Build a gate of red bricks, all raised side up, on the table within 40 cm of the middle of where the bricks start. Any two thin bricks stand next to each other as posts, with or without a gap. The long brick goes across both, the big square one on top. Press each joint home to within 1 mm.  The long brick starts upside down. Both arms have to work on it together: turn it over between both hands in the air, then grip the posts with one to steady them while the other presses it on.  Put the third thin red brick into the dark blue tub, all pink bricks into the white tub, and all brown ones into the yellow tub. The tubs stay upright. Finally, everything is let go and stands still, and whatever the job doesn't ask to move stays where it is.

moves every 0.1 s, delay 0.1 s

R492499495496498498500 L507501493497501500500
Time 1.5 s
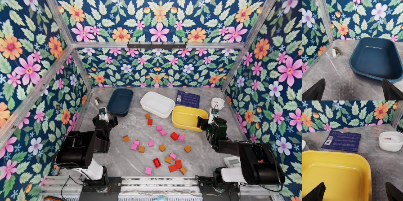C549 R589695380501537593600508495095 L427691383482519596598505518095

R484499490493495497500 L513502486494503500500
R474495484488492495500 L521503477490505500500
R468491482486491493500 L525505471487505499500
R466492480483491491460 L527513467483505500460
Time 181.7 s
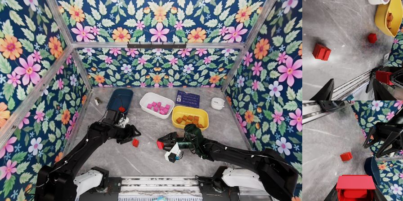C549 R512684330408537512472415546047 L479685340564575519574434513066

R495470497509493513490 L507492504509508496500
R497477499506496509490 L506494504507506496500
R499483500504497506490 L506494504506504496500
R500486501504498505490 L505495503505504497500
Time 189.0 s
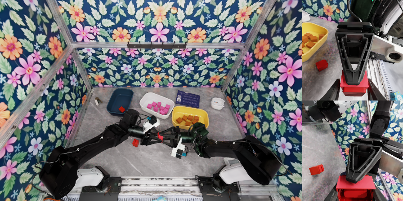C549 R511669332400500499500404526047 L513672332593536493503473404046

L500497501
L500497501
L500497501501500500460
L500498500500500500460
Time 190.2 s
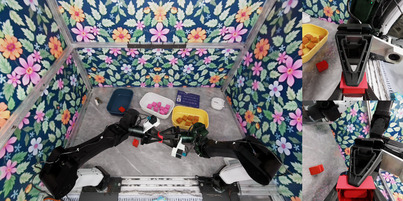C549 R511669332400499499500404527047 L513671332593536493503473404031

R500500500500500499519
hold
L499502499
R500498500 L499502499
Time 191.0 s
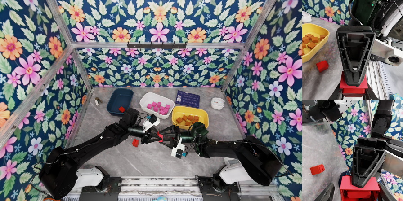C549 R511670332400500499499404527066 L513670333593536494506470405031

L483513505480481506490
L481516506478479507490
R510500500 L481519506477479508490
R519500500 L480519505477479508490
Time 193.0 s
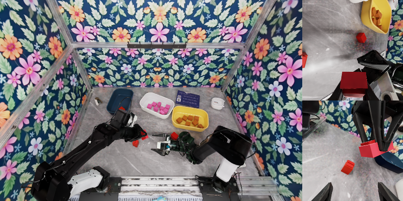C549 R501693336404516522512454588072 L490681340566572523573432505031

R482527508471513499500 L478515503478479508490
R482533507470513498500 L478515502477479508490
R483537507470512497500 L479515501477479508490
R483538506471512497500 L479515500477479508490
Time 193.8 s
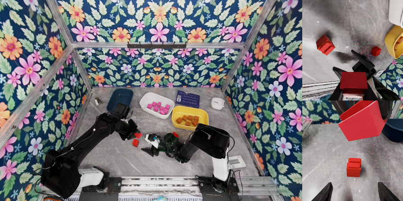C549 R488707341409530529529496596072 L481686345549586515567452556031

R495517500495502499500 L478516496476479508490
R498512498497502500500 L478516496476479508490
R500508498 L479516495476479509490
R500508497 L479515494476479509490
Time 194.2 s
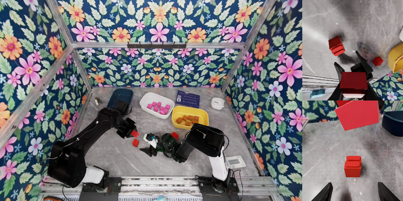C549 R486710341410532529531500595072 L477689347543590507556468576031

R500508497 L479516493476479508490
R500508497 L479517492476480508490
R500506497 L483514490481485507490
R501502499 L488513488484489506490
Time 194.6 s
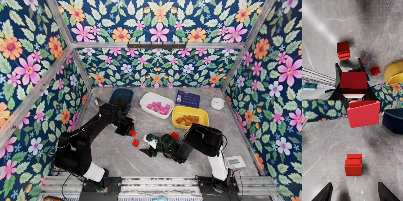C549 R486712341410532530531501595072 L473692349538592498541485590031

L491512488487492505490
L491514489488493505490
R502502499 L492513490489494505490
R502503498 L493513490491495504490
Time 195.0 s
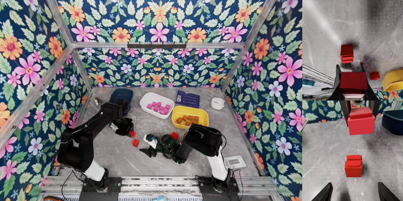C549 R486711341410531530532501595072 L472695349536593494535492593031

R502504498 L494513489492496504490
R501503499 L495515489493497503490
R500502499 L495515488493498503490
L495515487493499504490
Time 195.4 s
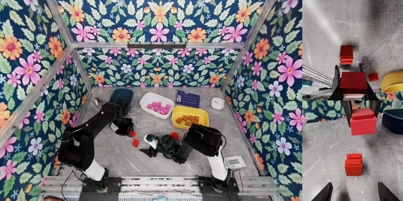C549 R486712341410531530532501595072 L472695349536593494533493594031

L495512487492499504490
L494512487492499504490
L493511486492499504490
L493510487493499503490
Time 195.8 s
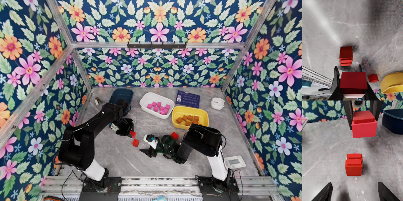C549 R486712341410531530532501595072 L472697349536593494532493594031

L494509487493499503490
L496507489494499502490
L498504492496500502490
L498501495
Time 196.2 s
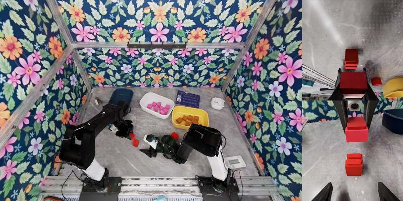C549 R486712341410531530532501595072 L471699347534593489532499595031

L499500498
hold
hold
hold
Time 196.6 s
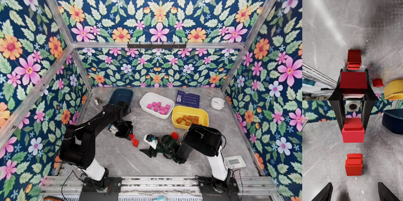C549 R486712341410531530532501595072 L470699346533594488532501595031

R491503503500499499500
R483505505
R482504506
R481501506
R484501506
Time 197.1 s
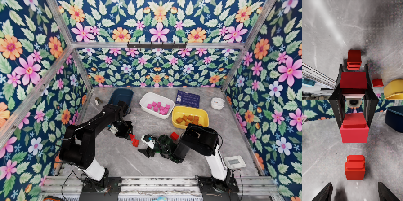C549 R482714341410533529531501595072 L470699346533594488532501595031

R483501507
R485501507
R489499506
R490498505
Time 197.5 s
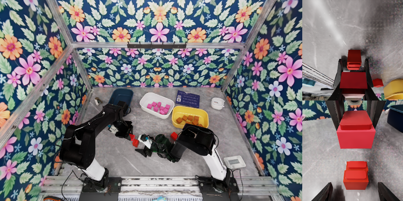C549 R479716343410533529531501595072 L470699346533594488532501595031

R490498505
R488499505
R489499505
R491497504
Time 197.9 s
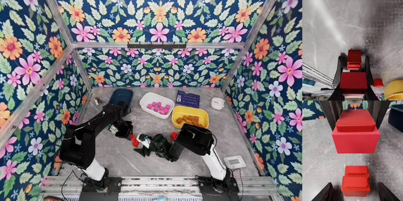C549 R476717343410533529531501595072 L470699346533594488532501595031

R494496503
R496496503
R496496503
R496496503
R496495503
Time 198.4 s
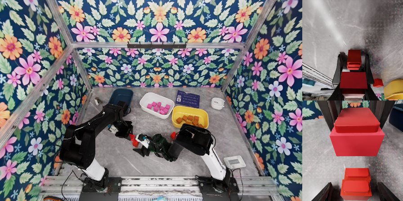C549 R475717344410533529531501595072 L470699346533594488532501595031

R497496503501500501465
R498497502501500501465
R499499501500500500481
hold
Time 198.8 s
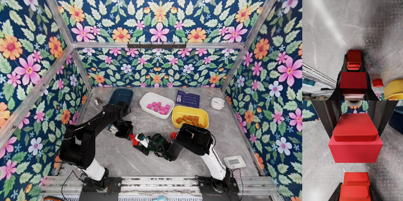C549 R474716344410532529531501595038 L470699346533594488532501595031

hold
hold
R501499500500500500463
R501499500501500501463
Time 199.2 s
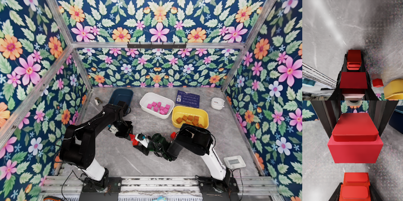C549 R474716344410533529531501595034 L470699346533594488532501595031

R500499500501500501470
R500499500501500500470
R500499500501500500470
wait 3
L504505499
L508509498500500499490
L509512497
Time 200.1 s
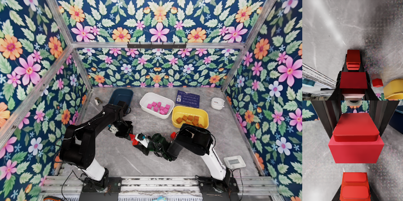C549 R474716345410533529531500595031 L471700346533594489532500595031

L509512496
L507508498499498498490
L507508499
L507508499
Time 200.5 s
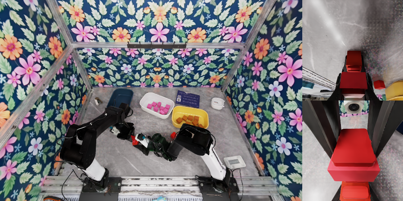C549 R474716345410533529531500595031 L473702345534593489532500595031

L507509497
L508510497
L506508497
L505505498
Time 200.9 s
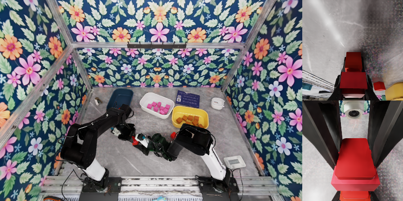C549 R474716345410533529531500595031 L474705345534593489532500595031

L504503499
L503502498
L503502498
L503502497
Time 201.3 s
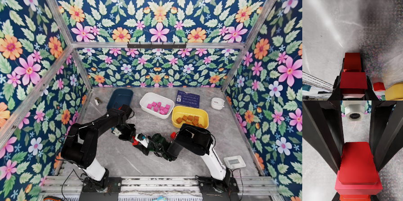C549 R474716345410533529531500595031 L474705345534593489531499595031

L502501497
L501501498
hold
hold
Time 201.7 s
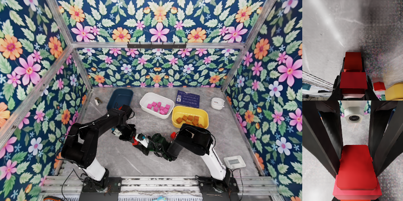C549 R474716345410533529531500595031 L475706345535593488531500595031

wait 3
L500502500
L500505500
L500505500
L500503500
hold
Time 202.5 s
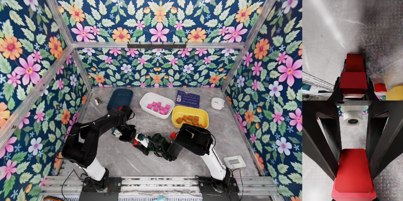C549 R474716345410533529531500595031 L475707344535593487531501595031

L501499502
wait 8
L498502500
L497504498499500502490
L496505499500496502490
L496505499500492502490
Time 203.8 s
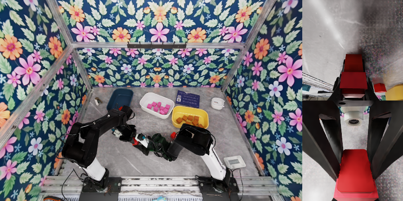C549 R474716345410533529531500595031 L475707345535593488531501595031

L496505501501500502490
L496505503502510503490
L494507501501503504490
L491508499500493505490
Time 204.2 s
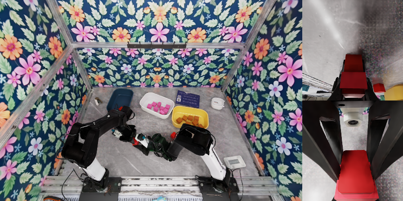C549 R474716344410533529531500595031 L475708345536593489529500596031

L491507497499499505490
L490508495498508506490
L493507493496501505490
L495506491496492503490
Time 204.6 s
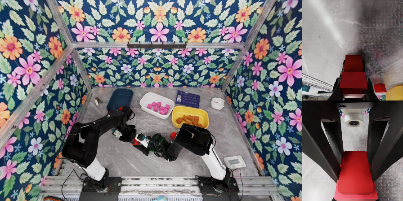C549 R474716344410533529531500595031 L475708344535593488531501595031

L497503497499499502490
L500501504502508501490
L495503505503501503490
L491505506503491505490
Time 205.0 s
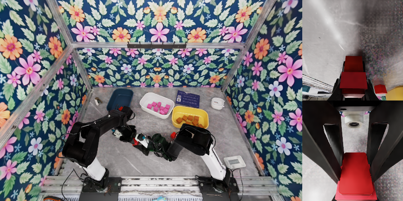C549 R474716344410533529531500595031 L475708344535593488531501595031

L488506501501498507490
L485507497499507508490
L487508490495501507490
L488508483493492507490
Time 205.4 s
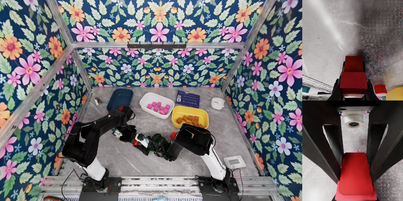C549 R474716345410533530531500595031 L475709345535593488532501595031

L492508488495499505490
L495508494497508504490
L489511496498501506490
L484515497499492509490
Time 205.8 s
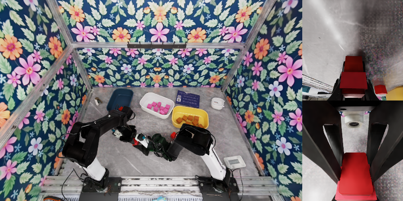C549 R474716344410533529531500595031 L475709344535593487531501595031

L482518495498498511490
L479520493497508513490
L475524487494502515490
L471528482492494517490
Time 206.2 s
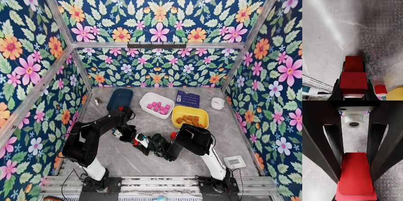C549 R474716344410533529531500595031 L475709344535593488531501595031

L469530482493498518490
L467532483493503519490
L467532482492503519490
L467532481492501519490
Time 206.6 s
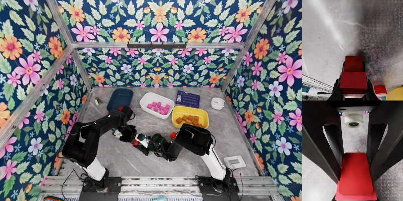C549 R474716344410533529531500595031 L475709344535593488531501595031

L477522487494500514490
L486514491496500508490
L493506495498500503490
L501498500500500498490
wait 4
R500499501500500501536 L500499499500500499536
R501500500500500501536 L499499499500500499536
R501500501500500500530 L499499499500500499530
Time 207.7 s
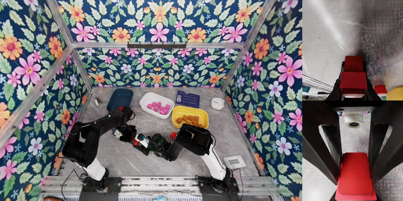C549 R474716344410532529531500595050 L475709344535593488531501595050

R501501500
R501502500
R501502500 L499500499
R512493499500500501500 L495491501
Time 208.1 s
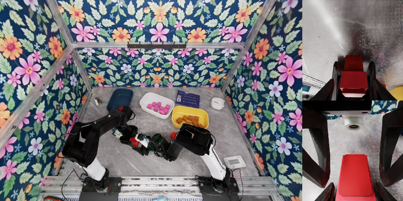C549 R474716344410532529531500595066 L475708344536593487531501595066

R524484498500501502500 L491481503501500501500
R535479494500502501500 L493470505502505502500
R537472495500503502500 L497461508505509502500
R537472495498505502500 L507467507507517502500
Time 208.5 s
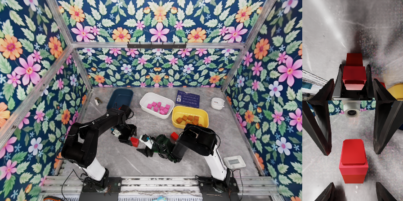C549 R482715342411535531533500594066 L474704345536593488532500595066

R538479495495507499500 L513477502507522504500
R541485496492510496495 L518487499507525505500
R543490498489512493495 L521493500508527505500
R545497500487514491500 L521498503508526505500
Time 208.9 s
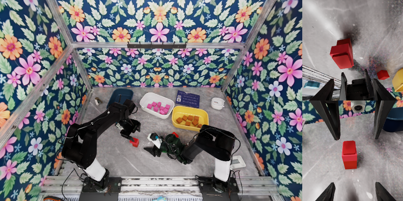C549 R494706340413535535538503592063 L480696347533594489551492586066

R546505500485515488500 L522501505508526505500
R547511499484515486500 L524500507509526505500
R548513498483516485500 L525500508510527505500
R550514497482516484500 L525501508511527505500
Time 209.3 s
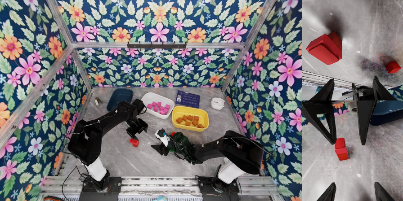C549 R504701340419541541548508587061 L487696347529595488569488571066

R552515496482516484500 L525501508511526505500
R554515495481516483500 L525502508511526504500
R555514494481516483500 L526501510511526504500
R555511494481516484500 L526501511511527504500
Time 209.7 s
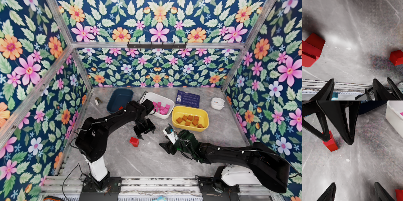C549 R517698341429553547561513578061 L496696347524596489586484549066

R553505495483516485500 L527501511512527504500
R552500495484516486500 L526502510512527505500
R552499493484516486500 L526502509512527505500
R552499492483516486500 L526502510512527505500
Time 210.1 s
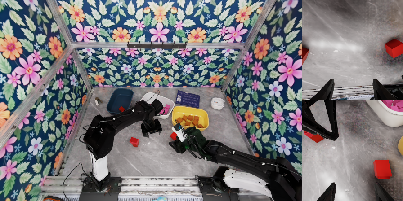C549 R534697341445568549576515564061 L506696348521598493596481520066

R553499491483515486500 L526502510512527504500
R553498490483515487500 L526502510512527504500
R552496489484514487500 L527502510512528505500
R550495487484513488500 L528502511512528505500
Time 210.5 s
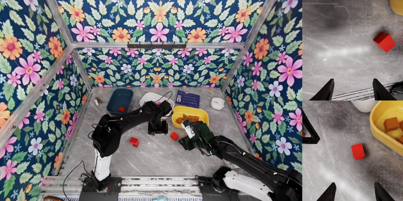C549 R549695342462579547587514547061 L514696350518598498598482492066

R549493486484512488500 L528503511513528505500
R548493485484512489500 L527503510513528504500
R547492485484511489500 L527504510513528504500
R545493484484511489500 L529504510513528504500
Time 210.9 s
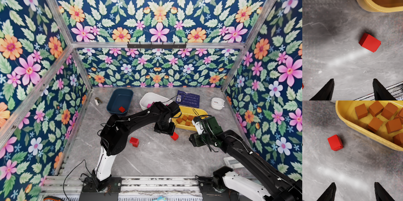C549 R564691342477587543595510530061 L523697351517599503592486464066

R541494484484509490500 L529504511512526504500
R529497485487505492500 L521504509510520504500
R525497485488504493500 L520506509510519504500
R522497487489504494500 L519507509510519504500
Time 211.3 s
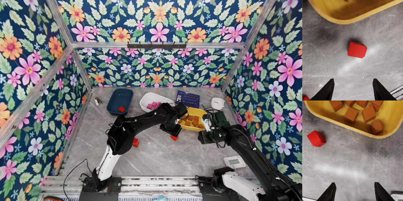C549 R575689341488592537598506518061 L530697352517598507582490444066

R520496489491504494500 L519507509509516503500
R516496490492503495500 L517510508507513502500
R512497490493501496500 L513512509506509501500
R511497492494501497500 L513512510506507500500
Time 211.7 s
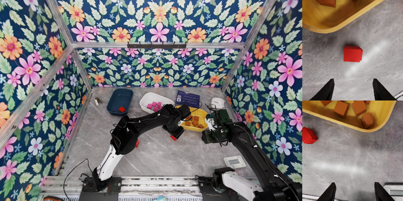C549 R580688340493595531599503513061 L534700352515598509572496431066

R510497492495501497500 L513511510506506500500
R507498493495501497500 L512510508505505500500
R505498493496500497500 L510511507505503500500
R503498494496500498500 L510512507504502500500
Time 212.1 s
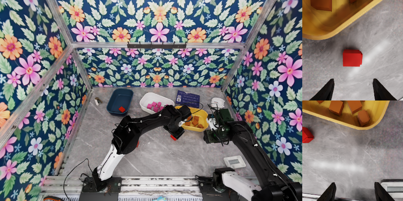C549 R582687339495596529599502511061 L535702353515598510568497427066

R503498494496500498500 L509513507504501500500
R503498494497500498500 L507514506504501501500
R503498494497500498500 L505513505503501501500
R502498495 L504512504503501502500
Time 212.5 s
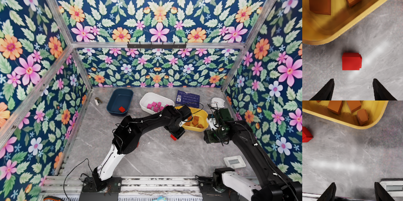C549 R583687339496596528599501511061 L536703354517598511568497427066

R501499496 L504510504503501502500
R501500497 L504510504503501501500
R500501498 L504510503503501501500
L504509503
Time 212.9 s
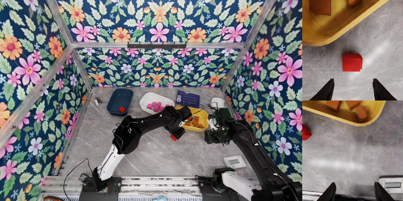C549 R583687338497596526599500511061 L537704355516598512568498427066

L503506502
L501502502
L501498501
L500497501
